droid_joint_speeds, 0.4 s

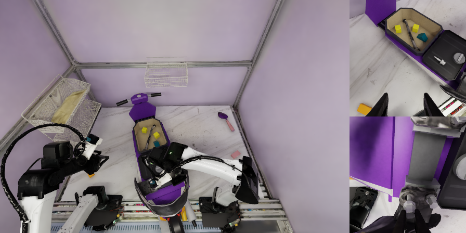R joints 69 84 76 -82 1 -50, 83 -78 165, 2 -1 -100, 87 49 1, 12. L joints 5 35 66 -81 23 25, 136 246 273, 64 -35 -69, -48 -88 -1, 41. Camera -142 -89 869, 65 2 -76, 2 -100 -1

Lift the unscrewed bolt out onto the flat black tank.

[0.00, 0.02, 0.16, -0.15, 0.00, 0.00, 1.00, 0.00, 0.00, 0.00, 0.00, 0.00, 0.00, 0.54]
